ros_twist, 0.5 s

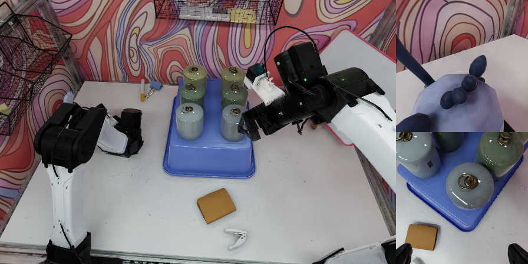R 306 -124 276, 46 35 -82, 61 -79 1, 93. L 446 388 46, 46 85 -24, 87 -48 -4, 58. Camera -123 -3 736, 64 4 -77, 6 -100 0

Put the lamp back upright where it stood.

right_twist: {linear: {x: 0.000, y: 0.000, z: 0.000}, angular: {x: 0.00, y: 0.00, z: 0.00}}
right_gripper: {position: 0.094}
left_twist: {linear: {x: 0.101, y: -0.021, z: 0.001}, angular: {x: 0.00, y: -0.01, z: 0.00}}
left_gripper: {position: 0.048}
